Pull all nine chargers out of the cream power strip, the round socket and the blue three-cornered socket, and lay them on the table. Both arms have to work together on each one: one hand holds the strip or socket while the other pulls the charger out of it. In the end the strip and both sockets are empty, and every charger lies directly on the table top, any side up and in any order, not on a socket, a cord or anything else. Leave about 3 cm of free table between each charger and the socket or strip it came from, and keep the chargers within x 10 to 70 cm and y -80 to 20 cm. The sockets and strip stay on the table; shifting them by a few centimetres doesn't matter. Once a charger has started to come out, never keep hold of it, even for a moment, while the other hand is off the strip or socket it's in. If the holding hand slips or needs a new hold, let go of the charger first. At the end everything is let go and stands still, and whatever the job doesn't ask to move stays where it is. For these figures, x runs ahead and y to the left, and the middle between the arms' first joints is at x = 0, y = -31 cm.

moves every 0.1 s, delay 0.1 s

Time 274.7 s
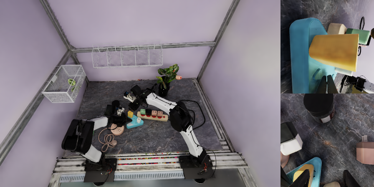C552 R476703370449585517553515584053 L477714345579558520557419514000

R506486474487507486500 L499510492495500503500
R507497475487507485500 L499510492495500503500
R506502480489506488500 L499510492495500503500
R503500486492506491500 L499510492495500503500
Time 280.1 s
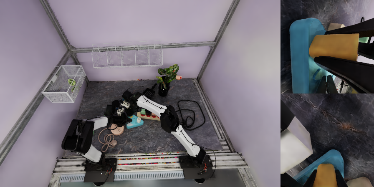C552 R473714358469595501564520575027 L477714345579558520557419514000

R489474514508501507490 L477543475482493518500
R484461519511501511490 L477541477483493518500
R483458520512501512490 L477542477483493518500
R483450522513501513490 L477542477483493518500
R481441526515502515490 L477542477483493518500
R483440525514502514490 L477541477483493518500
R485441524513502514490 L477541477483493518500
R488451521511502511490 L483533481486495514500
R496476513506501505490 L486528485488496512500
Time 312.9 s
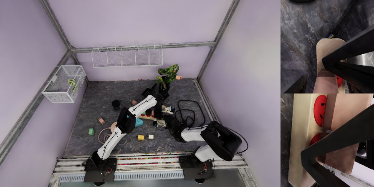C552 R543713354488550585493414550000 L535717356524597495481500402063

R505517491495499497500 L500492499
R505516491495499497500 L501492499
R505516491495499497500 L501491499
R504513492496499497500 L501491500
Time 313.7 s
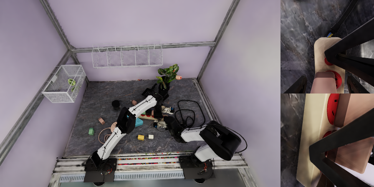C552 R544716353489553584491415552000 L534717356523597495482499402063

R501505497 L501493501
R501505497
R501505497 L500502499
R501505497 L500503499
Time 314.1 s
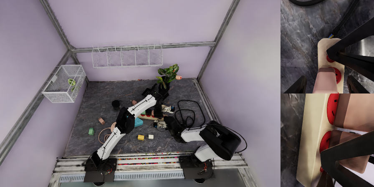C552 R544716353488553584491415552000 L535714356525597496482501402063

R501505497 L500503499
R501505497 L500503500
R501505497 L500503500
R501505497 L500503499
R501505497 L500503500
R501504497 L500502500
R501504498 L500502500
R501503498 L500502500
R501503498 L500502500
R501503498 L500502500
R501503498 L500502500
R501503498 L500502500
R501503498 L500502500
R501503498 L500502500
R501503498
R501503498
R505516490493499496500 L500502501500500500460
R510528482488498492500 L500503502500500500460
R511532480486497491500 L500503502500500500460
R514538476483497489500 L500504501500501501474
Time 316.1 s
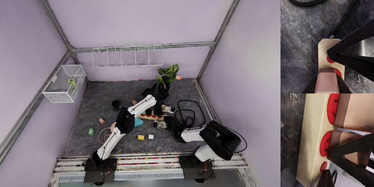C552 R544716353488553584491415552000 L535714356526597496482501402027

R516543471480497488500 L500503501500501501475
R516543471481497488500 L506489503502501496475
R516543471481497488500 L511476505504501492490
R516542472481497488500 L517462508506501487490
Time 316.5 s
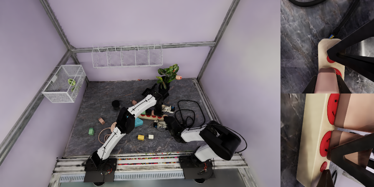C552 R544716353488553584491415552000 L535714356525597496482501402027

R515540473481497488500 L518460508507501487490
R514540473482497488500 L520451508508502485490
R515541472481497488500 L521443509509502483490
R516542472481497488500 L520444509509502483490
R515540473481497488500 L519446509508502484490
R513535477484497490500 L517447508508502485490
R510529481487498492500 L516448507508501486490
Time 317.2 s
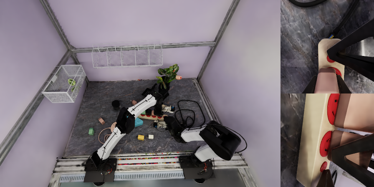C552 R544716353488553584491415552000 L535714356525597496482501402027

R509526483488498493500 L515449506507501487490
R508523486490498494500 L514451506507501487490
R507520488491498494500 L513458506507501488490
R506518489492498495500 L508468504505501491490
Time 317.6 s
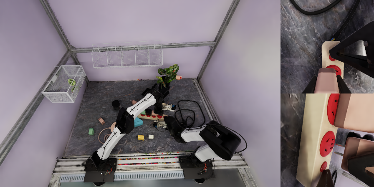C552 R544716353488553584491415552000 L537708357530595498482504402027

R505517490493498495500 L504476502504501495490
R504514492494499496500 L502480501503501496490
R503512493495499497500 L502480501503501496490
R503509495496499498500 L501481501503501497490
R503509495496499498500 L501481501503501497490
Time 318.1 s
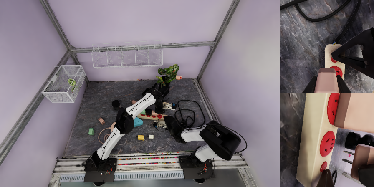C552 R544716353488553584491415552000 L538706357533594499482506402027

R503510495496499497500 L501483501503501497490
R502510494496499497500 L500488500
R503510494496499498500 L500495500
R503510495496499498500 L500503499
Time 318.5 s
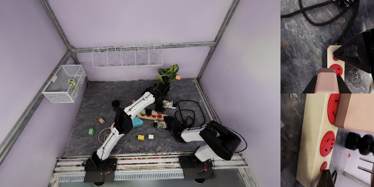C552 R544716353488553584490415552000 L539700358537593502481510402027

R503509495496499498500 L499508499
R503510495496499497500 L499508500
R503510495496499497500 L499508500
R503510495496499497500 L499507500
R503510495496500498500 L499507499
R503510495496500498500 L499507500
R503510495496500498500 L500507500
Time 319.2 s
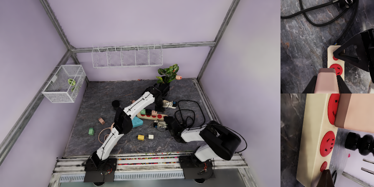C552 R544716353488552584490415552000 L538700358537593502481510402027

R503510495496500498500 L501504501
R503510495496500498500 L501504501
R500486500502500502500 L501481505503499493490
R497462506508500506500 L502459509507498486490
R496449506510501508500 L491445521509497481490
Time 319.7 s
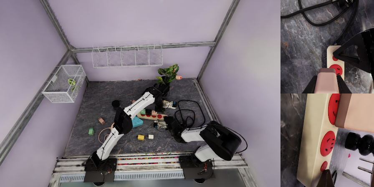C552 R545716352488554583489416553000 L538701357537593501481509402027

R495438511513502510500 L483427536512497476490
R493441517515503511500 L487435534512498479490
R491448520516504510500 L485456535510499483490
R490455523516504510500 L485478530507500488490
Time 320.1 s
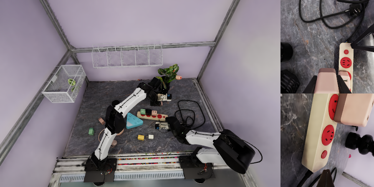C552 R546712348486557581487418555000 L532686367552585511488519403027

R489456524516504511500 L482490530506501489490
R488454525517504511500 L487487523506501491490
R489452526517505511500 L483484527507500490490
R489451526518505511500 L483480529509500489490
